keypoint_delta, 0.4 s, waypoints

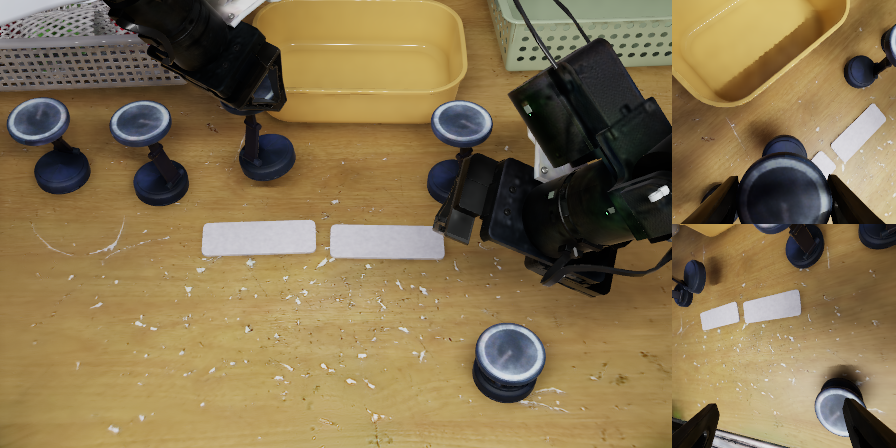R 132 585 455, -35 83 43, 90 43 -10, 88. L -80 589 644, 41 87 28, 74 -14 -66, 61. Camera 726, 0 78 63, 100 0 0

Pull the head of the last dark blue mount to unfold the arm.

R491517472551545507576490491 L505523498437524525498502474
